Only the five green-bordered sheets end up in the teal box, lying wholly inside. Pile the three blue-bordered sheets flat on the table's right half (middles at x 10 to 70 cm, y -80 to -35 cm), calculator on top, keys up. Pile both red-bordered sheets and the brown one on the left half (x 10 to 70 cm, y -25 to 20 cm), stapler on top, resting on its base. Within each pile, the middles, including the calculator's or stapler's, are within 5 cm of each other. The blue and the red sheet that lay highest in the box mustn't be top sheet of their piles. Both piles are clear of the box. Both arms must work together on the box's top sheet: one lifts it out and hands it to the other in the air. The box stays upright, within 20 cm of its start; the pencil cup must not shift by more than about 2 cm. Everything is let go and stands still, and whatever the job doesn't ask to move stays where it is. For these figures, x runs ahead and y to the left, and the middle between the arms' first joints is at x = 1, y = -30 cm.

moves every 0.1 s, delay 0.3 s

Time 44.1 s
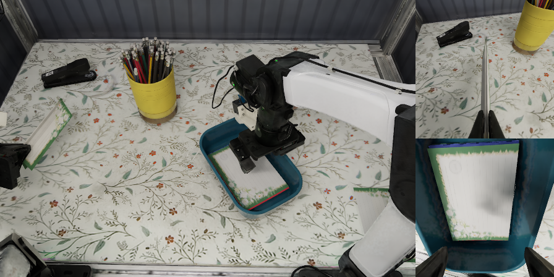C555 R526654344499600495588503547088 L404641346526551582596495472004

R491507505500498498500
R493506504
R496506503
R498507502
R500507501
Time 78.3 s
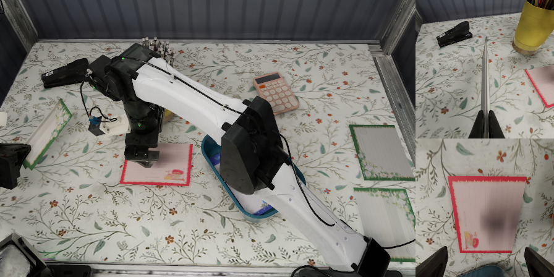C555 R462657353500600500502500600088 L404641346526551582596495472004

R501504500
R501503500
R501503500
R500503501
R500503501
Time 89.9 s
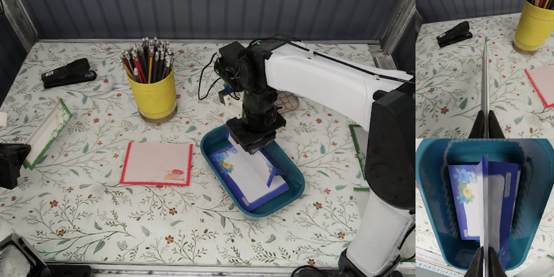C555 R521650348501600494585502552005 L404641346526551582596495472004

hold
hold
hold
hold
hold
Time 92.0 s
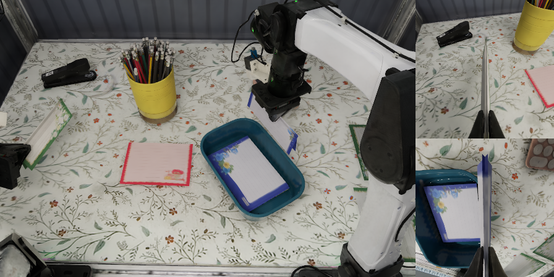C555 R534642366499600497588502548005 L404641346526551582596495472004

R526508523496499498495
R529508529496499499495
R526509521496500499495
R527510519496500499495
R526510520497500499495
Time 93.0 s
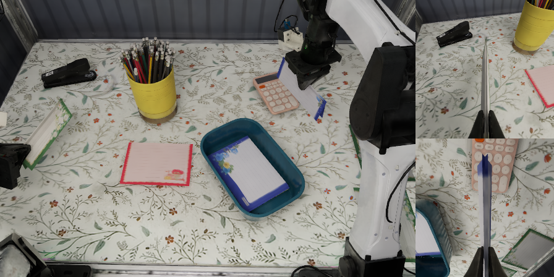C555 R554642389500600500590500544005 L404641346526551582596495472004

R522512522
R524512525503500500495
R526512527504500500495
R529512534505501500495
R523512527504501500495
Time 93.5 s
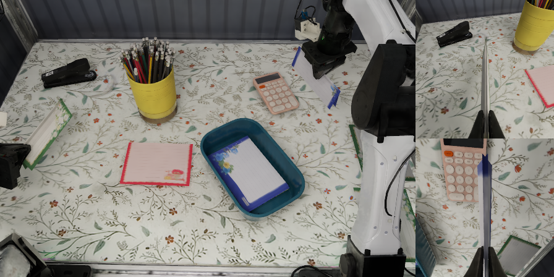C555 R564643398500600505591498542005 L404641346526551582596495472004

R524518526503501500495
R524523525503500500495
R527525532506501499495
R521538525501500500495
R516547518497500500495
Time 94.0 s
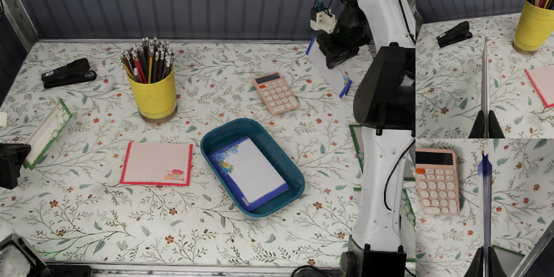C555 R574644409501599513592494539005 L404641346526551582596495472004

R511546513495500501495
R506550507493499501495
R504550503492499501495
R503543500493499501495
R503536500496500501495
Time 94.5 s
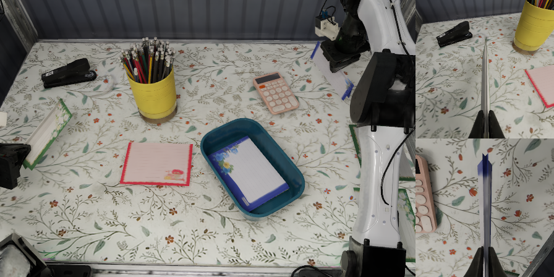C555 R581656416502599513592493538005 L404641346526551582596495472004

R503524500
R503516500
R503509500499500501540
R503505500500500501540
R503504500500500501540
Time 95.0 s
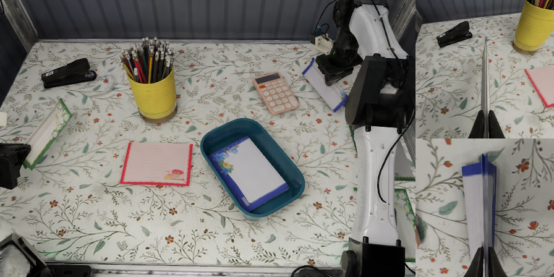C555 R581668416502600507592496539005 L404641346526551582596495472004

R503505500500500501522
R502504499499500501516
R500503499499500501505
hold
hold
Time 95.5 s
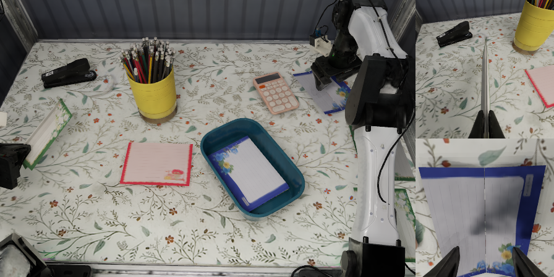C555 R581669416502600507592496539063 L404641346526551582596495472004

hold
R501495499500500500522
R501489499501500500522
R501469500504500500513
R500449500508500499500
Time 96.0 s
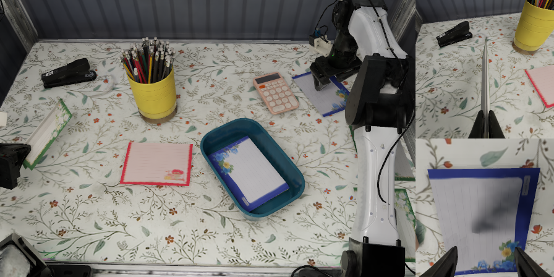C555 R581669417501600507592496539070 L404641346526551582596495472004

R500451501508500499500
R500460500507500499500
R500472500505500499500
R500483500503500500500
R500487499
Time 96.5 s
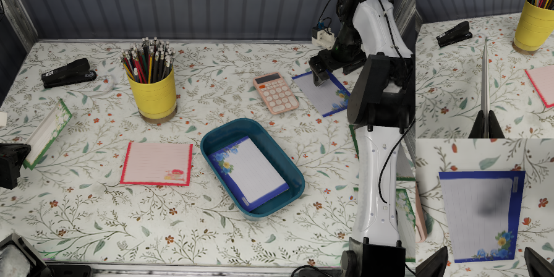C555 R581662417501599510592495539088 L404641346526551582596495472004

R500487499
R500487500
R500489500
R500494500
hold
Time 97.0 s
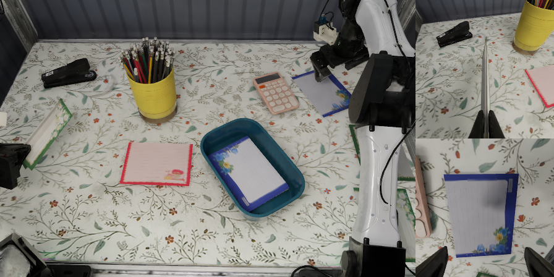C555 R581658417501599513592494539088 L404641346526551582596495472004

R500503499
R500503499
R500503499
hold
hold
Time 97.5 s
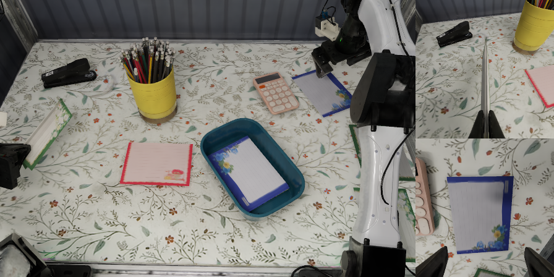C555 R581655417501599514592493539088 L404641346526551582596495472004

hold
R491500489
R482500477499499500500
R474496470499498499500
R479488489505499499500
R476490491505499499500
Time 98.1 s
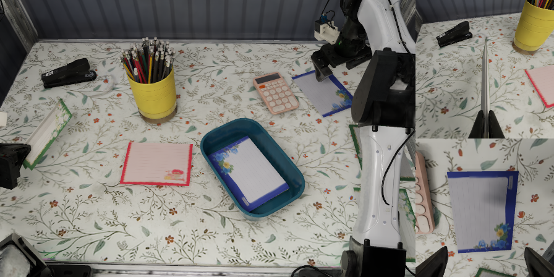C555 R580658413501600510592495539088 L404641346526551582596495472004

R477497485503500499500
R474502474500500499500
R479499483
R479496485502500498500
R479497483502501498500
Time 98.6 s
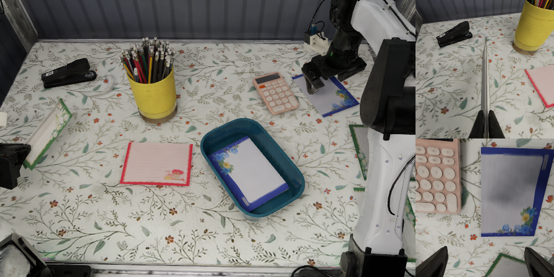C555 R571656401500600507591497542088 L404641346526551582596495472004

R475500472499501498500
R480499480
R479498481501500498500
R480500479500501498500
R475501471499500498500
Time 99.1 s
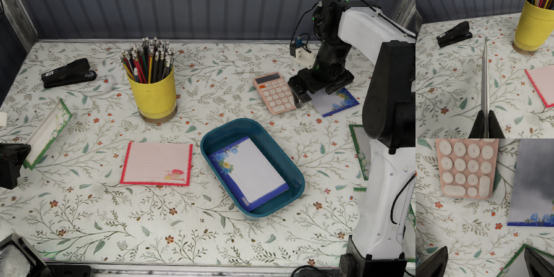C555 R561656390500600505589498545088 L404641346526551582596495472004

R480499480
R480499480500501499500
R480500478500501499500
R475502470498501498500
R479501477
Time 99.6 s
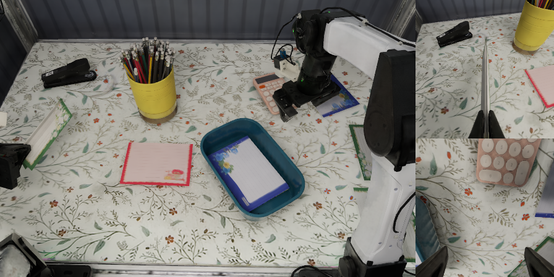C555 R552655380500600503588499547088 L404641346526551582596495472004

R480500478499501498500
R481502475498502498500
R477503468497501498500
R480502476
R481501475
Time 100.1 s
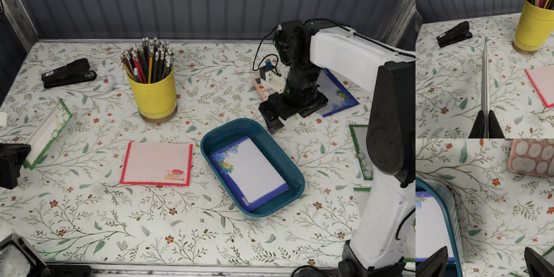C555 R543655370499600501587500549088 L404641346526551582596495472004

R481501473498502498500
R478502467497501498500
R481501475
R486502478498502498500
R489503481498503498500
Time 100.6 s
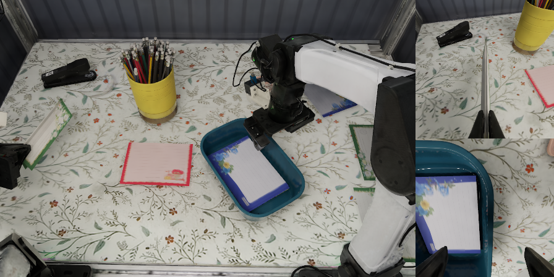C555 R533655359500600499586501551088 L404641346526551582596495472004

R489503481497502498500
R489502483498502498500
R491502486498502498500
R494502487498502498500
R495502489
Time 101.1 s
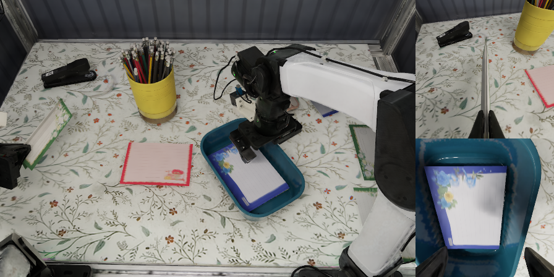C555 R526655351500600498585501552088 L404641346526551582596495472004

R496502489
R495502489498501498500
R495502488
R497502491
R499502493
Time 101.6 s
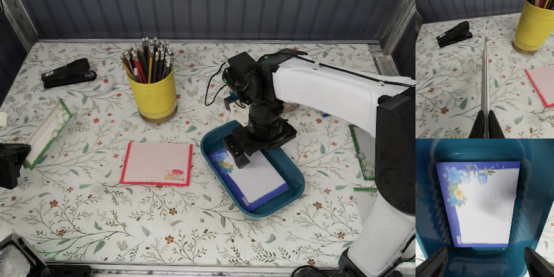C555 R523655348500600497586502552088 L404641346526551582596495472004

R500502496
R501502496
R501502497
R501502498
R501501499
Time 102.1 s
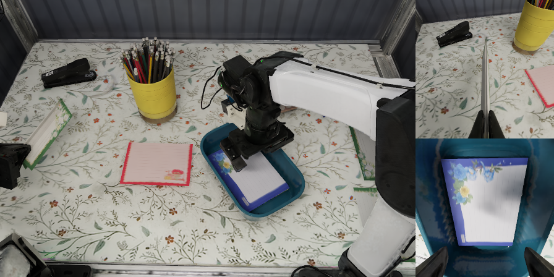C555 R522655346500600496586502551088 L404641346526551582596495472004

hold
hold
hold
hold
R499516503499499500500
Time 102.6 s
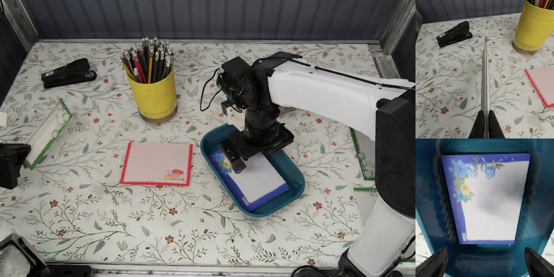C555 R522655345501600495586502551088 L404641346526551582596495472004

R498528504
R498532505
R496532508
R495527511502498502500
R495524511503498502500
R496522509502498502500
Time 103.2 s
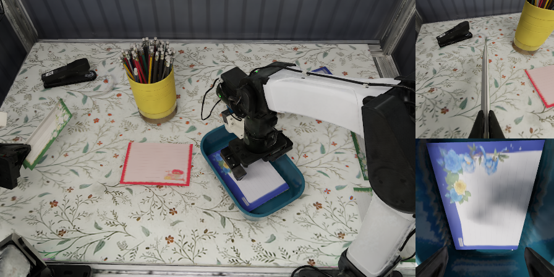C555 R523662344503600492586501551088 L404641346526551582596495472004

R496518509
R497515508
R498512507
R499512505
R500511504
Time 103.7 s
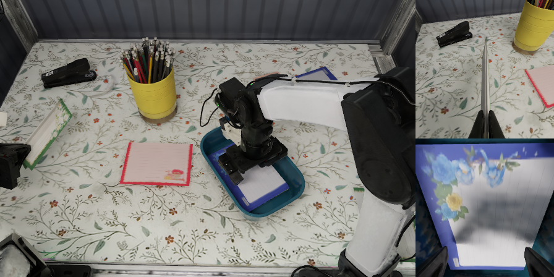C555 R522669345502600493585502552088 L404641346526551582596495472004

R500511503
R501511502
R502512501499499499500
R503511501
R502509502
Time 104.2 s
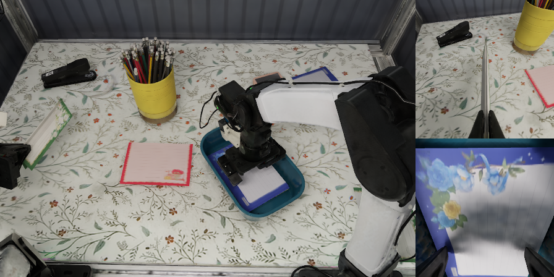C555 R521672346501600494585502552088 L404641346526551582596495472004

R502508502
R502508502
R502508502
R502508502
R501507501
R501507500
R501506500
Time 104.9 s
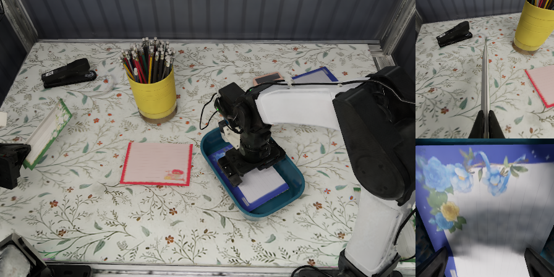C555 R521673345502600494585502552088 L404641346526551582596495472004

R501506500
R501506500
R501506500
R501506500
R501506500
R501506500
R501506500
R501506500
R508508491495500497500
R514511481491500494500
R519511473489500492500
R524511467488500491500
R526510465488500491500
R528510464489500491500
R526509465489500492488
R526510466489500492488
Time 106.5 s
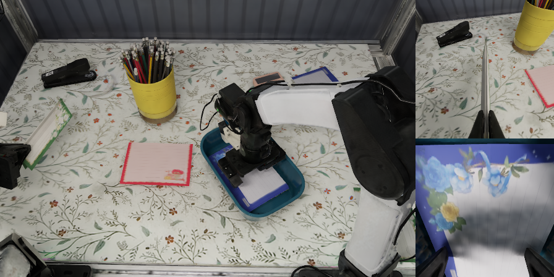C555 R522673345502600494585502553088 L404641346526551582596495472004

R524510468489500492478
R522511470490500492484
R515511480493500494476
R508510491497501497484
R503509497499501499476
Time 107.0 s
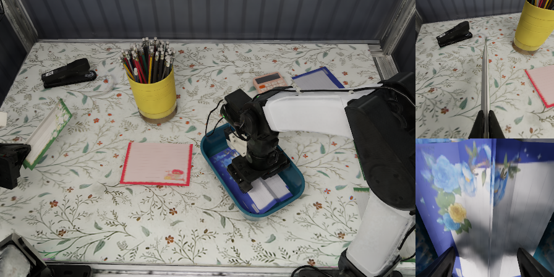C555 R525672340503600492585501553067 L404641346526551582596495472004

R499507502501501501484
R499506500500501501476
R499505500500501501483
R499505500500501501479
R498504500500501501487
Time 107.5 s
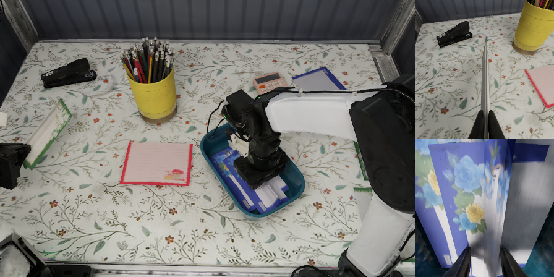C555 R526672340504600493585500553031 L404641346526551582596495472004

R499505499499501501487
R500506498499501500493
R500505499499501500495
R500504499499501500495
R499482500500501501495
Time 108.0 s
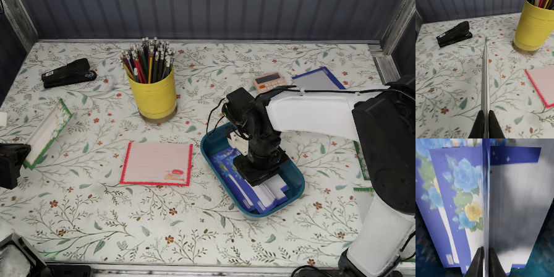C555 R525671340502600494585501553006 L404641346526551582596495472004

R499460501501501501495
R498437503
R498419503502501502495
R501435498
R506461491
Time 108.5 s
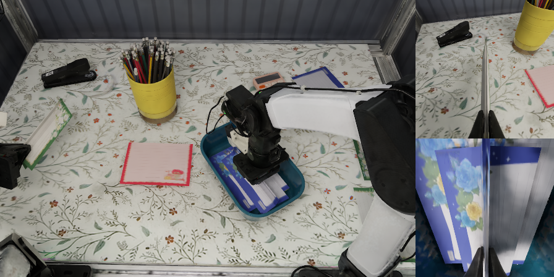C555 R525668341503600493585501553006 L404641346526551582596495472004

R509484486497501498495
R506490490
R503490494
R502490496
R500490498
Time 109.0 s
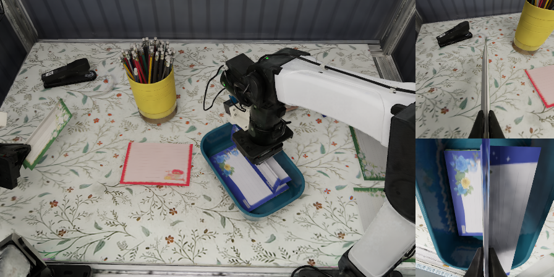C555 R524652343502600495585501553006 L404641346526551582596495472004

R499491499
R498493500
R498496501
R497498502
R498499502
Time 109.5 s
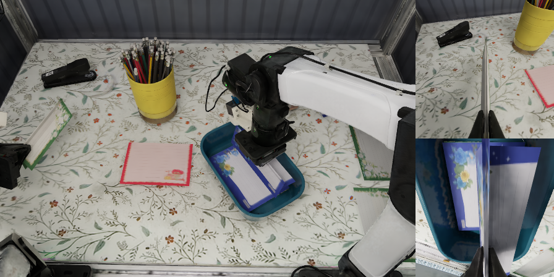C555 R525650341502600494585501553006 L404641346526551582596495472004

R498499502
hold
hold
hold
hold
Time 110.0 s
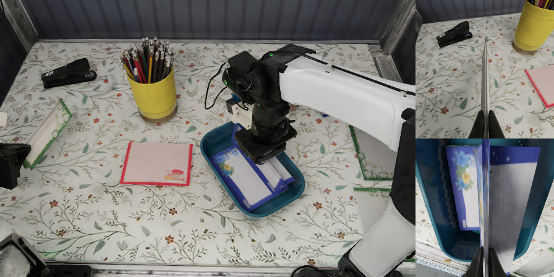C555 R525649341502600495585501552006 L404641346526551582596495472004

R509489513
R518476526500501500495
R526479535
R533493536498501498495
R533508529495499496495
R524511519494498496495
R522508523496497497495
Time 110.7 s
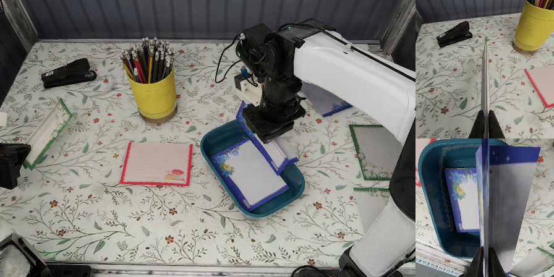C555 R529640351498600500587502549006 L404641346526551582596495472004

R524506527497498498495
R528506533497498498495
R524508525497499498495
R523509524497498498495
R524509525496498499495
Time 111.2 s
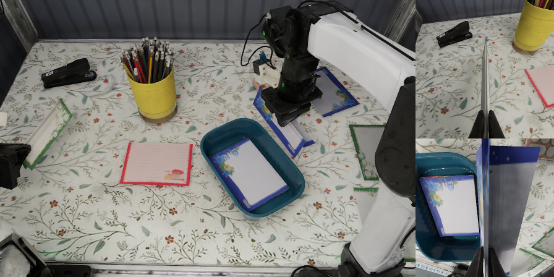C555 R539641362499600498588502547006 L404641346526551582596495472004

R527508532497499499495
R524510525496499499495
R524511523496499499495
R524511524495499499495
R526511530496499499495
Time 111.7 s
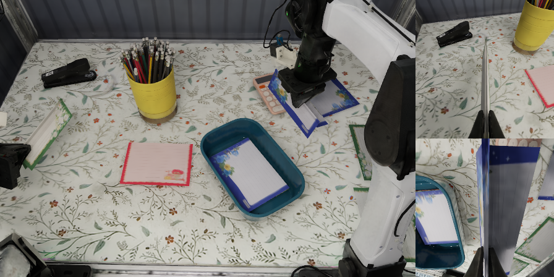C555 R548641375499600499589501545006 L404641346526551582596495472004

R522512522495499499495
R524513520497499499495
R525512522499499499495
R527512530502500500495
R522513524
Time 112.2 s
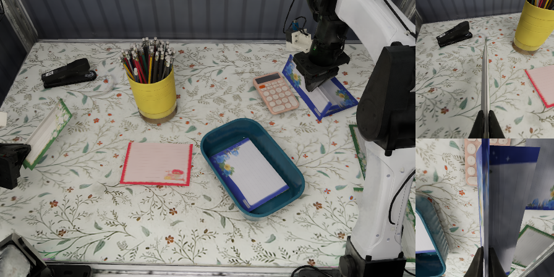C555 R558642387500600499590501543006 L404641346526551582596495472004

R524515525502500499495
R524514527503500499495
R528514534504500499495
R522514529503500499495
R524519528503500499495
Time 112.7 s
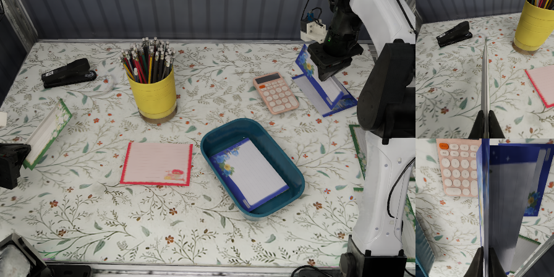C555 R567642397500600504591498541006 L404641346526551582596495472004

R525523527502500499495
R528525533504501499495
R522524526503500499495
R516535516498500500495
R510544511495499500495
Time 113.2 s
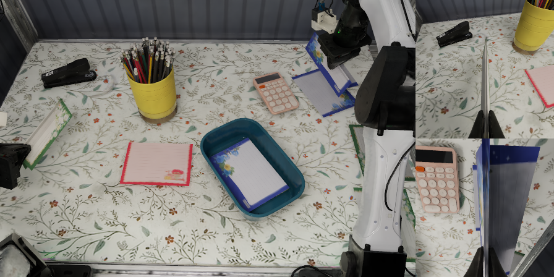C555 R575644409501599513592494539006 L404641346526551582596495472004

R508547511494499500495
R506554507493499500495
R505555504493499501495
R505542502495499500495
R504537502495499500495
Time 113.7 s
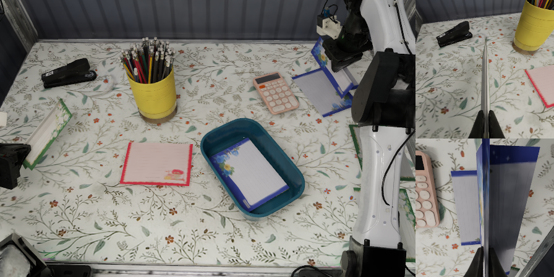C555 R581654414502599512593494537006 L404641346526551582596495472004

R504534501495499501495
R504529500495499501495
R504523499496499501495
R503518499497499500540
R503518497496499500540
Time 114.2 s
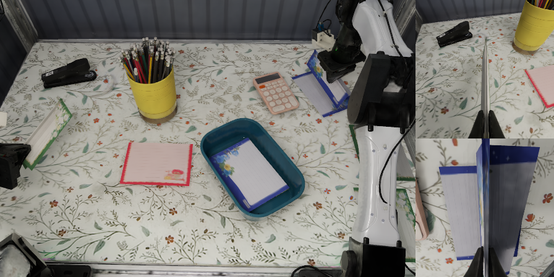C555 R581664415501600507592496538006 L404641346526551582596495472004

R503518497497499500540
R504518497496500500522
R503516497497500500516
R502511499498499500505
R502503500
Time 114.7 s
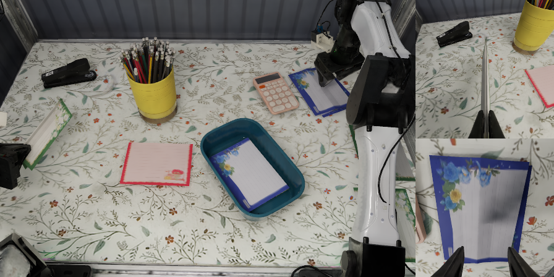C555 R581666415501600506592496539055 L404641346526551582596495472004

R502500501
hold
R500493501502501500521
R500486501504501500521
R500466501506500500514
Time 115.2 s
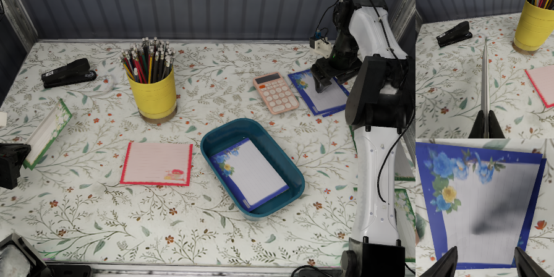C555 R581669415501600504592498540065 L404641346526551582596495472004

R500442501509500500500
R500438504511500499500
R500445503510501500500
R499461500506501500500
R499476498503500500500
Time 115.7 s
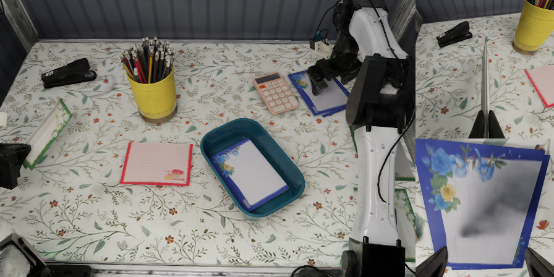C555 R581666415501600506592496540088 L404641346526551582596495472004

R499483497
R499488496
R499488497
R499487499
R499487500
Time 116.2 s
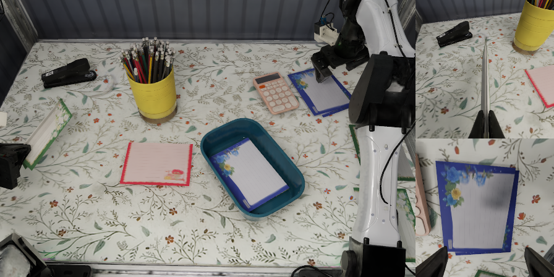C555 R581659416502599510592494539088 L404641346526551582596495472004

R499490501
R499495501
hold
R500504500
R500504500
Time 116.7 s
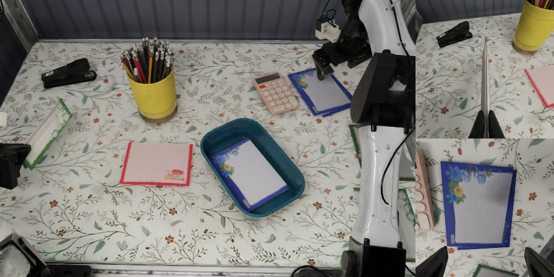C555 R581655415502599512592494539088 L404641346526551582596495472004

R500504500
R500504500
R500504500
R500504500
R500503500
R500503501
R500502501
R500502501
R500502501
R491502489
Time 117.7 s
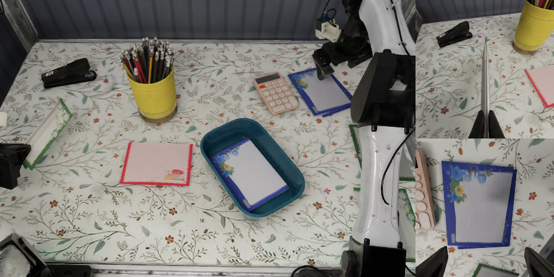C555 R581655415502599512592494539088 L404641346526551582596495472004

R482502477498499500500
R476496468
R479481488506499499500
R477478490508499499500
R477483486506499499500
R475492472
R481491481
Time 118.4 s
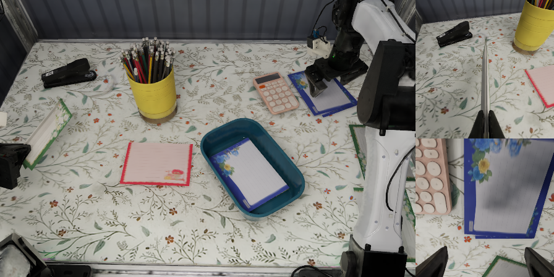C555 R574659404500600504591498541088 L404641346526551582596495472004

R480489482503500499500
R480489481503500498500
R476491470501500498500
R480490478
R480490479502500499500
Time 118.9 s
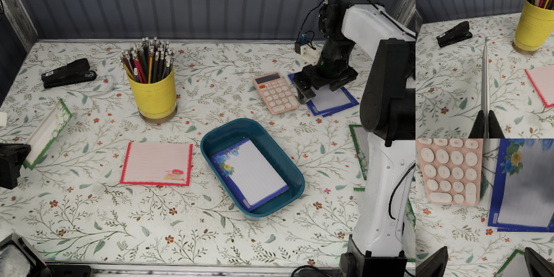C555 R565658393500600504590499543088 L404641346526551582596495472004

R481492478501501499500
R477494469500500498500
R481493477
R481492477501500499500
R481493475501501499500
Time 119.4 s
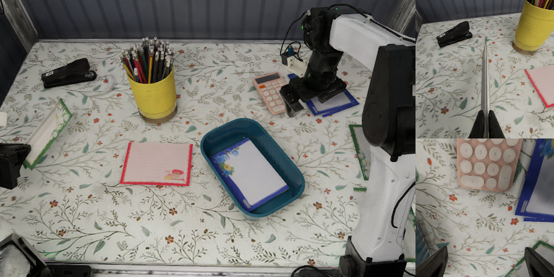C555 R556657384500600502589499545088 L404641346526551582596495472004

R477495468499501499500
R481494475
R481494476500501499500
R482495472500501498500
R477496465499500498500
